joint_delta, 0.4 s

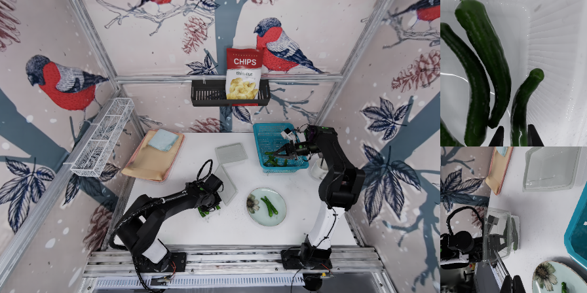R joints -8 117 109 -86 -62 -21, 398 -212 225, 10 89 -45, 22 -46 -86, 0. L joints -41 91 49 -28 1 -68, 245 87 33, 24 -22 -94, 42 -86 31, 21. Camera -107 60 898, 64 -1 -77, -2 -100 0

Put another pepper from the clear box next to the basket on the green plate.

L500504501508513497501
